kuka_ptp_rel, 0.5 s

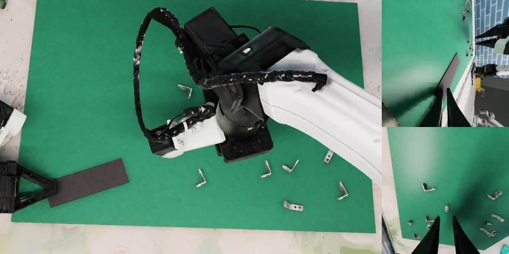R joints 36 101 69 -57 1 -69, 256 -123 55, 1 0 -100, 97 26 1, 23. L joints -9 88 19 3 55 -15, 196 132 19, 8 -85 -52, -19 -52 83, 6. Camera 1 -3 854, 32 -8 -94, -4 -100 7

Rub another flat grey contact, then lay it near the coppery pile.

R: PTP_REL {A1 0.01, A2 -0.05, A3 -0.01, A4 0.00, A5 0.01, A6 -0.15}
R: GRIP(23.1)
L: PTP_REL {A1 0.02, A2 -0.12, A3 0.09, A4 -0.41, A5 -0.08, A6 0.09}
L: GRIP(7.2)
